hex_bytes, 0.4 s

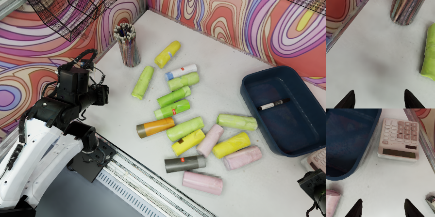R 439 551 0, 47 81 35, 61 -1 -79, 53. L -246 584 324, 5 73 68, 100 -1 -6, 59. Camera 699, -1 92 39, 100 1 0

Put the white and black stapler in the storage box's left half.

4A4BD163E8A48666E66B1800800800800800800583
